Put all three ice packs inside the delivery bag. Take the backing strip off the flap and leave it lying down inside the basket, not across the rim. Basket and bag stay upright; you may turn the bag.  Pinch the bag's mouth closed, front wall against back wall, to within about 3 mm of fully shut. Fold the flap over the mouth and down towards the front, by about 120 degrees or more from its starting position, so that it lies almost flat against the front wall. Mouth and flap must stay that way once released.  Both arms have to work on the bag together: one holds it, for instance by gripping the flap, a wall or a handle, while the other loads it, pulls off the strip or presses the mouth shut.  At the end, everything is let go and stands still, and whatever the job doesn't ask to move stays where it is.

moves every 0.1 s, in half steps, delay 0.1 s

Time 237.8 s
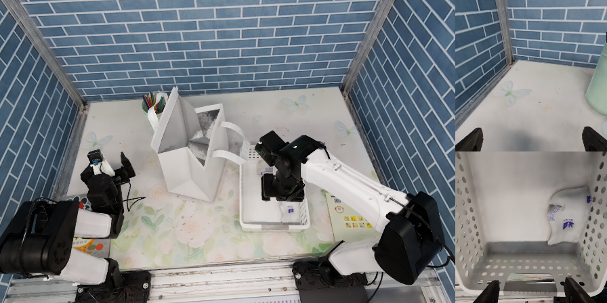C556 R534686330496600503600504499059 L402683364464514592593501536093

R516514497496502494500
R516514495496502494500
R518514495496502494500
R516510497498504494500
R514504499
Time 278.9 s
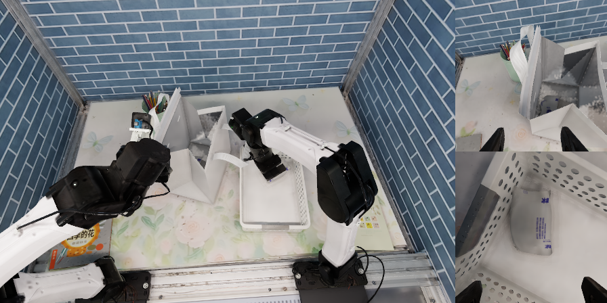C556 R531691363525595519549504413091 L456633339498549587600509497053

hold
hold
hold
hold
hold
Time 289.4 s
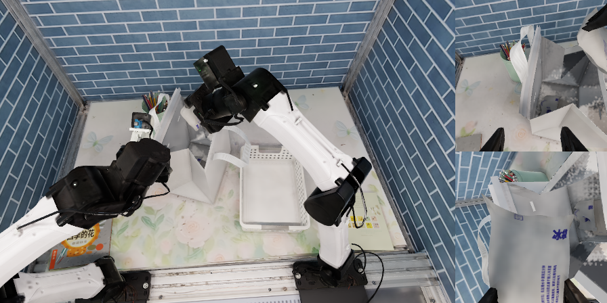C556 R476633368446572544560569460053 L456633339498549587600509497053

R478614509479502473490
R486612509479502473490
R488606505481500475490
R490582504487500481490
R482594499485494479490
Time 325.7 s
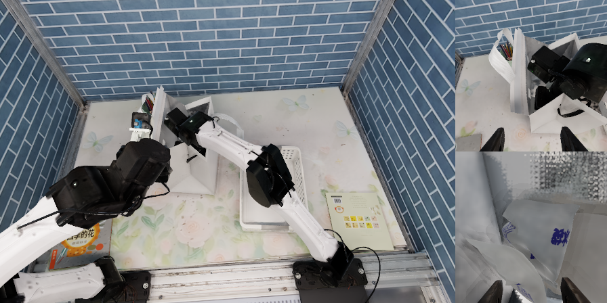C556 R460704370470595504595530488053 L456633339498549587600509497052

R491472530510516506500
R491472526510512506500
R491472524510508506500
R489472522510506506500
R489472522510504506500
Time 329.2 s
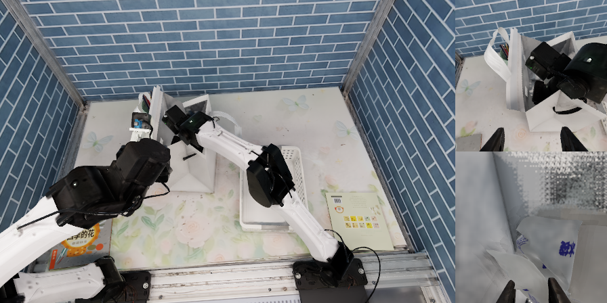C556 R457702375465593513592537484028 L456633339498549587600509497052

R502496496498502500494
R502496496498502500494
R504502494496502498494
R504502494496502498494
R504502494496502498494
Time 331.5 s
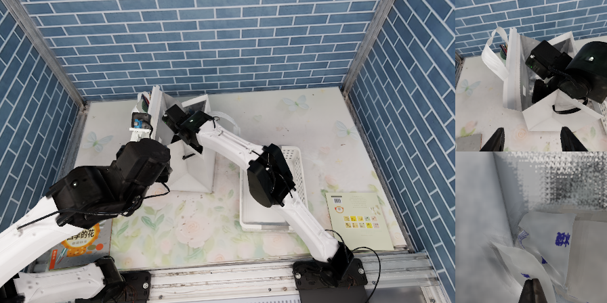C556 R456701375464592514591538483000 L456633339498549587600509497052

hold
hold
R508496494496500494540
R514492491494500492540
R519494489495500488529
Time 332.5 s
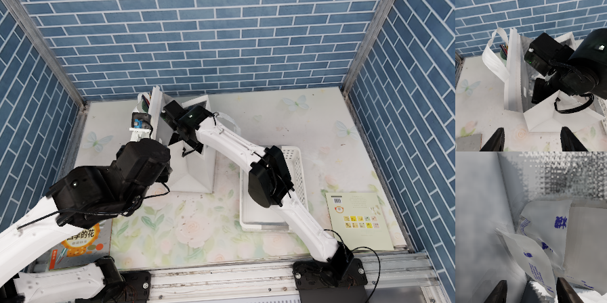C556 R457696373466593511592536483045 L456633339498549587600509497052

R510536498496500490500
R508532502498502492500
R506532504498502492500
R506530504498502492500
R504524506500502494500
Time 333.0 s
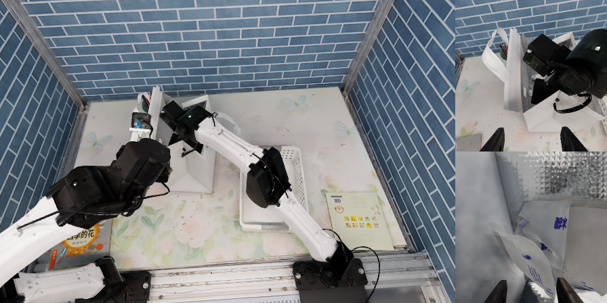C556 R457698372468594509593533482045 L456633339498549587600509497052

R504508506
R500490506
R498488504
R498486504
R498486502
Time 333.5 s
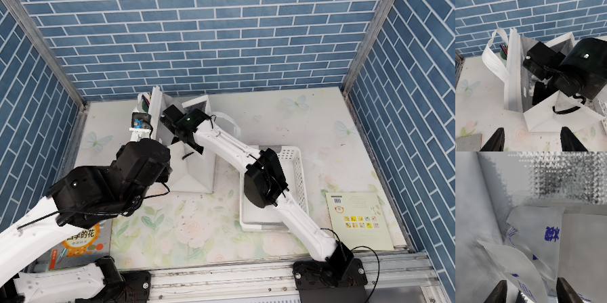C556 R458702372472595509594530481045 L456633339498549587600509497052

R496484502
R496480504
R496476504
R496476502
R498480502
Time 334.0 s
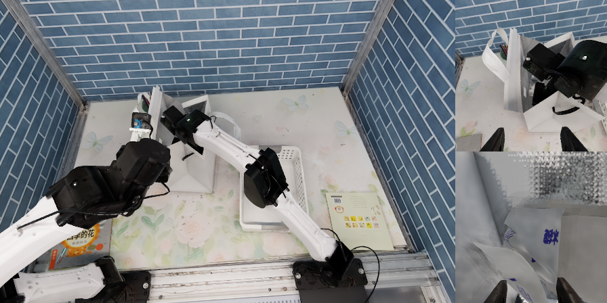C556 R458703372471595509594530482045 L456633339498549587600509497052

R498490502
hold
R500506500
R500506500
R500506500
R500506500
R500506500
R500506500
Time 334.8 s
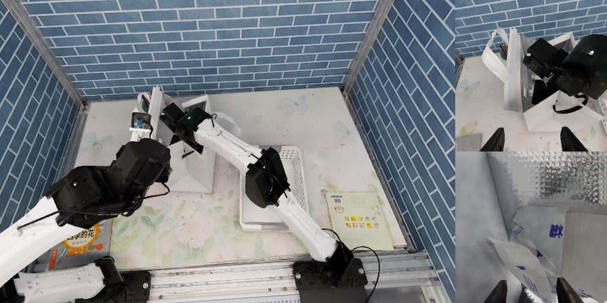C556 R458700373470595510593532482045 L456633339498549587600509497052

R502508498
R502510498
R504514496
R504512496
R496518500498500500500
R490524502500498502500
R488530501
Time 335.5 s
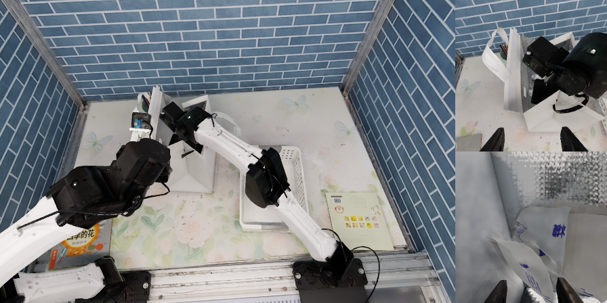C556 R457699373469594511593533482045 L456633339498549587600509497052

R488536499
R490532498498498502500
R492530496498498500500
R494524496
R494518496
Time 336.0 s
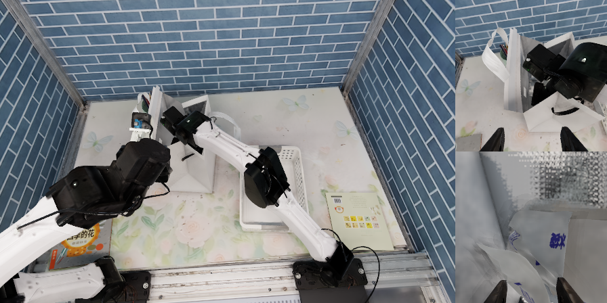C556 R457704373470595510593532482045 L456633339498549587600509497052

R494516496
R490516494496498502500
R484514493496498506500
R478512495496498508500
R480512497498500508500
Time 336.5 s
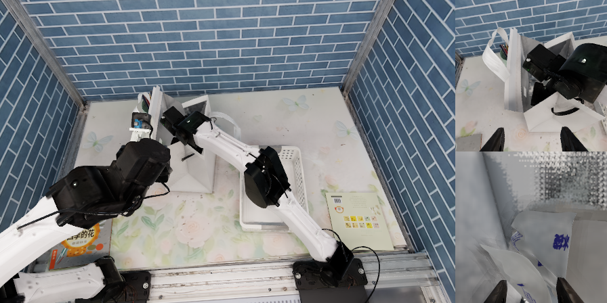C556 R457703373468594511593533483045 L456633339498549587600509497052

R482514495498500506500
R486514495
R488516495
R490516496
R490516496
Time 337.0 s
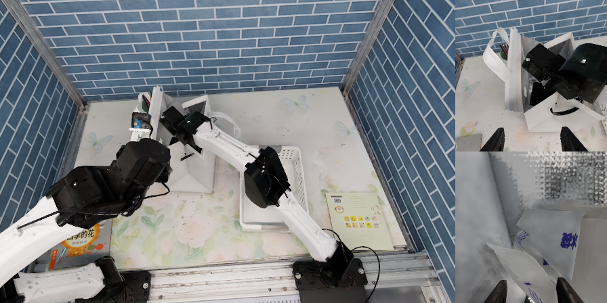C556 R455703373467594511592535482045 L456633339498549587600509497052

R492516496
R492516496
R494516496
R494516496
R494516496
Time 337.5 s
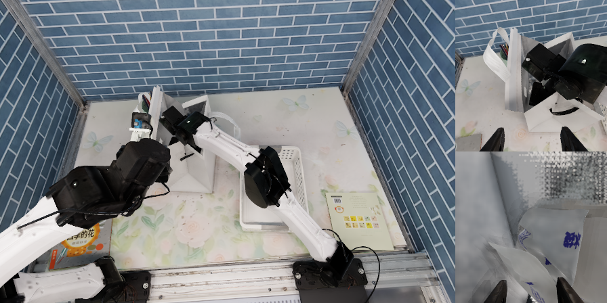C556 R455703373465593511591536481045 L456633339498549587600509497052

R492512496498496502500
R488506495498496504500
R486500495498496506500
R482496497498496508500
R480492497500496510495
R478486497499496512495
R482486497499496512494
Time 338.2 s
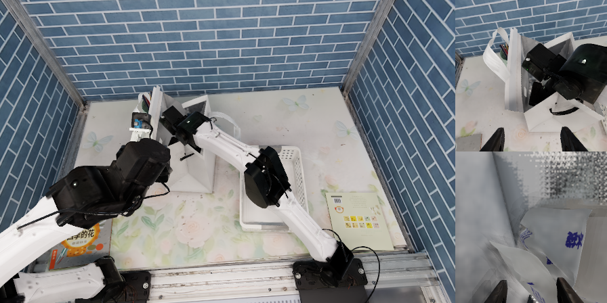C556 R455703373465593510591537481043 L456633339498549587600509497052

R486484495500496510500
R486484495500496510500
R488486497500496508500
R488486497500498508500
R488486497500498508500
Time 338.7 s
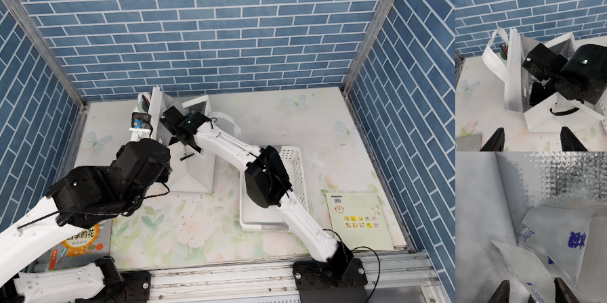C556 R454702373463593510591538482040 L456633339498549587600509497052

R488486497498498508500
R488486497498498508500
R488486497498498508500
R488486497498498508500
R492490498498498504495
R496492496498498502495
R498494498498498500494
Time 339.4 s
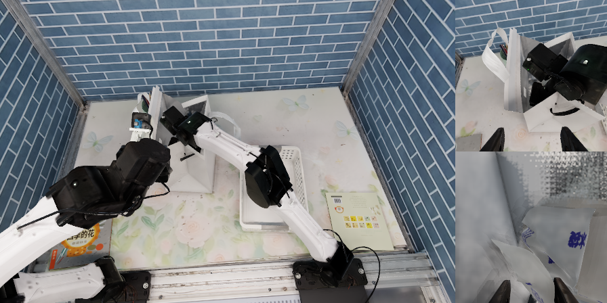C556 R454702373463592510591538482038 L456633339498549587600509497052

R498494500498500500494
R494494502500500502494
R492494504
R492494504
R492494504
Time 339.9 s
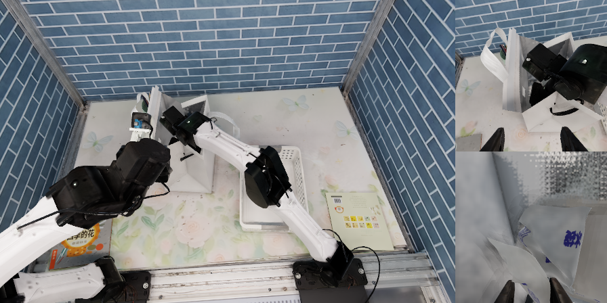C556 R454702372464593509591537482031 L456633339498549587600509497052

R492494504
R492494502
R492494504
R494494502
R496494502
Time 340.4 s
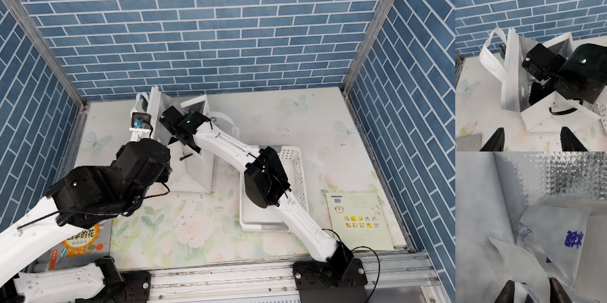C556 R454702373463593509591538482031 L456633339498549587600509497052

R498494502
R498494502
R506500500500500500500
R514504499498500498500
R514504497
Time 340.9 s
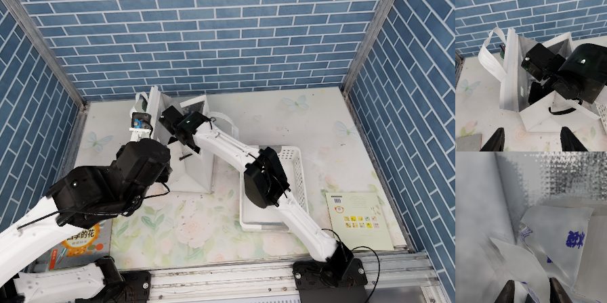C556 R453702373463592509591538482031 L456633339498549587600509497052

R512502497
R510498496
R508496496
R506494496496500496500
R506492494496500494500
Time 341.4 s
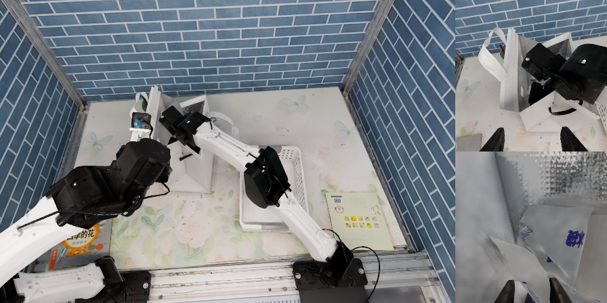C556 R453702372462592509591539482031 L456633339498549587600509497052

R504488494498502494495
R508488494498502494495
R506484498500502496500
R502480502502502498500
R508482504
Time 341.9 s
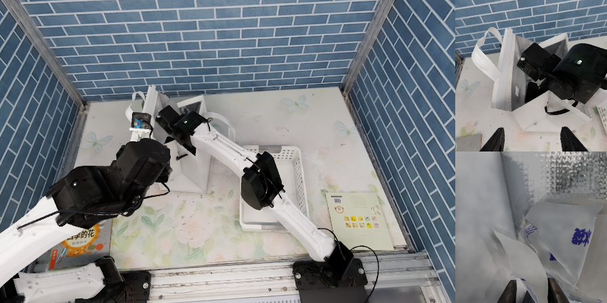C556 R450702372461592508590540483028 L456633339498549587600509497052

R512482503
R516486503
R516486503
R516486503
R516486503
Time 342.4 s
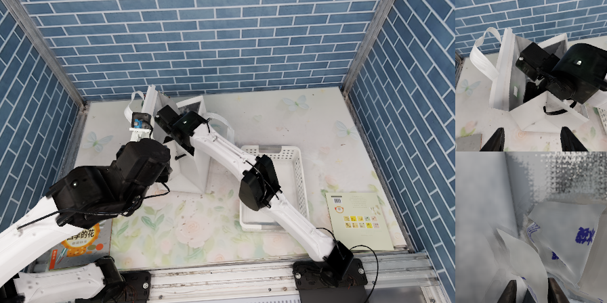C556 R449701372460591509590540484028 L456633339498549587600509497052

R516486503
R514488505
R514488505
R514492505
R514498505
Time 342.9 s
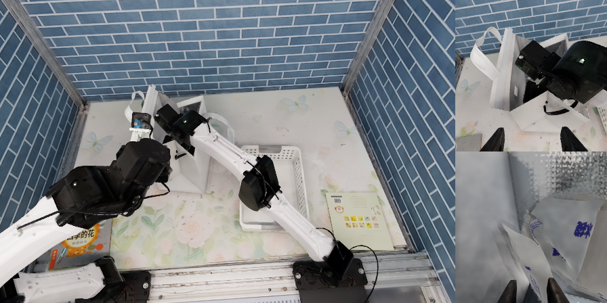C556 R449699372460591509590541484027 L456633339498549587600509497052

R514504503498502494500
R510502500
R506500502
hold
R502502504
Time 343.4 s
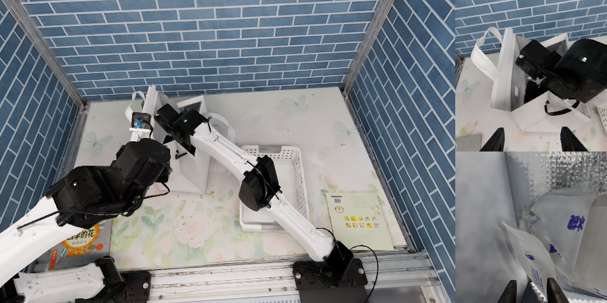C556 R450699372461592508590540483027 L456633339498549587600509497052

R500506502
R500506502
R498506500
R498506500
R500506500
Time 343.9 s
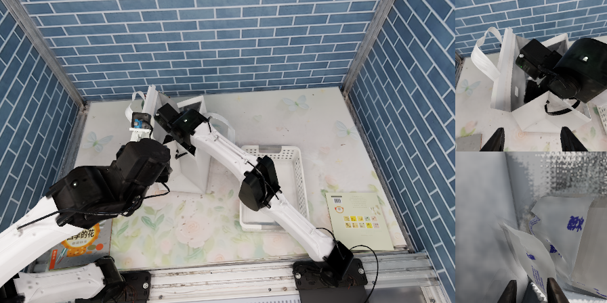C556 R450698372461592509590540483027 L456633339498549587600509497052

R500506500
R500504500
hold
hold
hold
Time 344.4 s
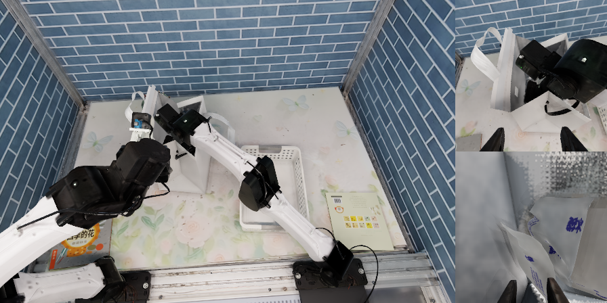C556 R450699372462592509590539483027 L456633339498549587600509497052

hold
R495494514508514502500
R495494514506514500500
R495494512506512500500
R500494510504508500500
R498494508
R496494506
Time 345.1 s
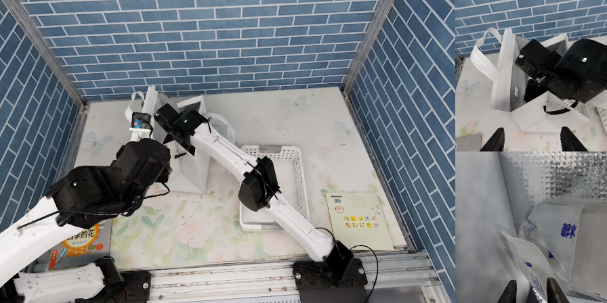C556 R451699374463592512590539478027 L456633339498549587600509497052

R496494504
R496494504
R496494504
R496494502
R496496500
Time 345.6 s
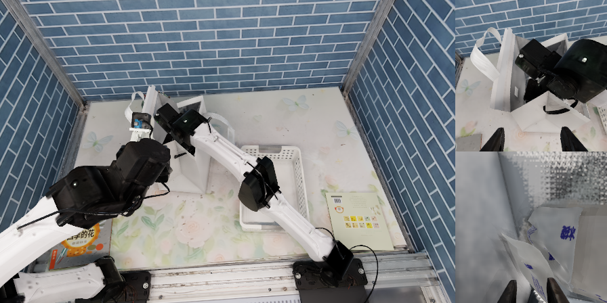C556 R451699374463592514589539477027 L456633339498549587600509497052

R498496500
hold
hold
hold
R500496498
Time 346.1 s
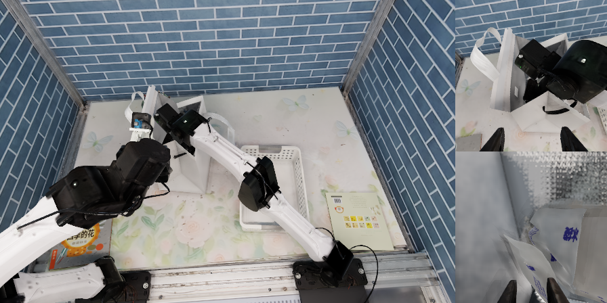C556 R450699374463592514589539478027 L456633339498549587600509497052

R500494498
R500494498
R500492500
R500492500
R500492500
R500492500
R500494500
R500494500
R500492500
R500492500
R500492500
R496492504
R494492506
R500486494
R509482480502504500500
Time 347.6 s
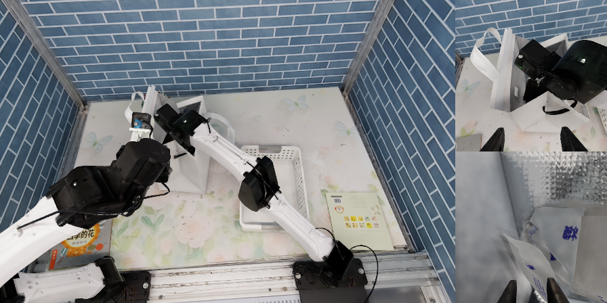C556 R450699374463592514589539478027 L456633339498549587600509497052

R504470498510516506500
R493458522519528513500
R476432539527522523500
R464420546527514527500
R478428535521506521500
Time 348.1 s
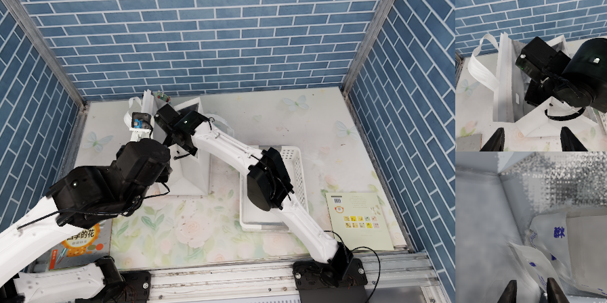C556 R452693374463590522586542472027 L456633339498549587600509497052

R493436528515502515500
R499434526518496511500
R501430524522494511500
R499422522528488507500
R501414524532484507500
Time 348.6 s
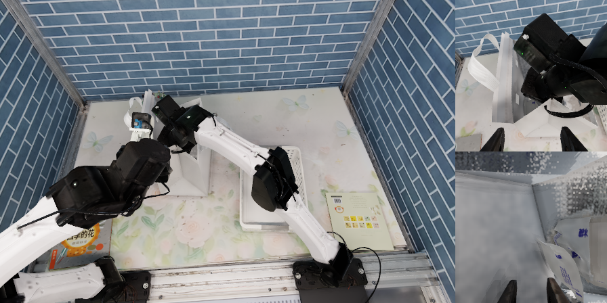C556 R450683376456585529583551477027 L456633339498549587600509497052

R499412524536480506500
R497418522538476502500
R495422522540474500500
R491422522544472498500
R491410520546470498500
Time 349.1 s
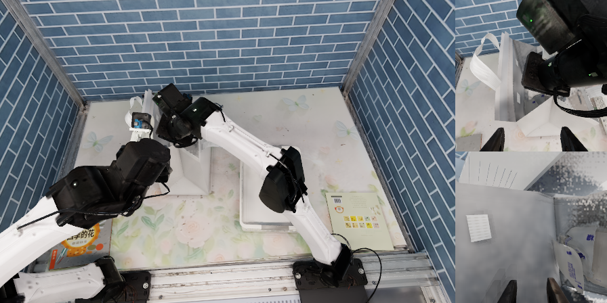C556 R451668377450578538584555496027 L456633339498549587600509497052

R491394518550468500500
R493376516554468505500
R496362510556470507500
R492354504555470513500
R488358495553472515500
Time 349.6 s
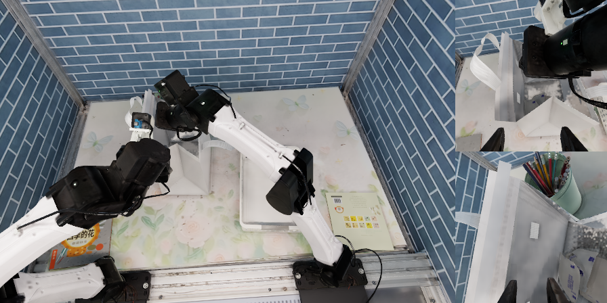C556 R451649378442567547581553525027 L456633339498549587600509497052

R496364508545478526519
R503368518536486538519
R508408534522492535512
R510440547515496529500
R508468550509498520500
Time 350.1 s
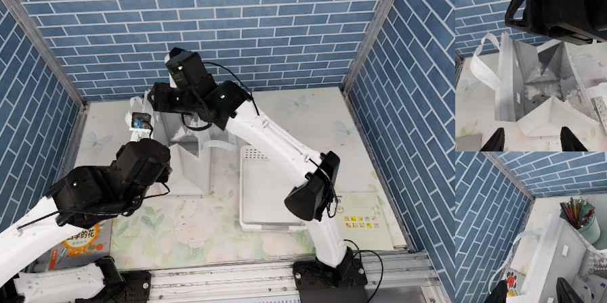C556 R453626378429546554570557543045 L456633339498549587600509497052

R502492540505498512500
R499496528504498510500
R497496524504498510500
R501494526502498510500
R505488528504498510500
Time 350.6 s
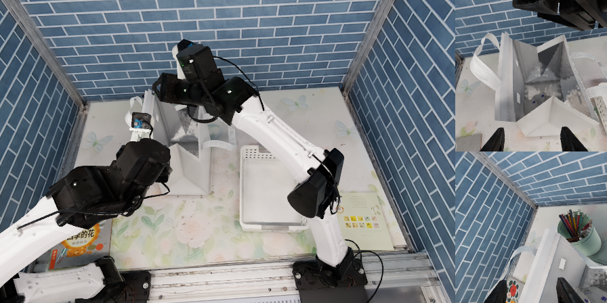C556 R455625384428542555568559543045 L456633339498549587600509497052

R507484528503500512500
R501486524504500510500
R497490516504498508500
R495488512504498508500
R494490510504498508500
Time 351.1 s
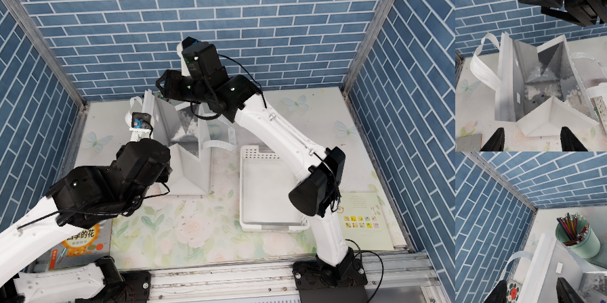C556 R457624386428540556567561543045 L456633339498549587600509497052

R495490512504498506500
R496490510504498506500
R498488510504498506500
R498492508
R498496506
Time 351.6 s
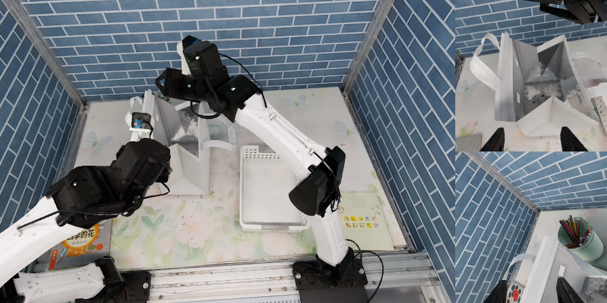C556 R457623387426538556565562544045 L456633339498549587600509497052

R496502502
R498504502
R498504502
R498504502
R498506502
R498504502
R498506502
R498504502
R498508502
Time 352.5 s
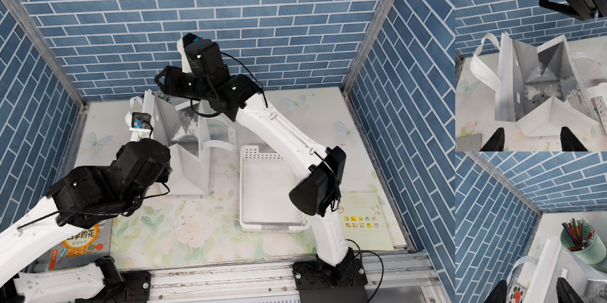C556 R457622387425536556564563545045 L456633339498549587600509497052

R498510502
R498514502
R498514502
R498514502
R500512500
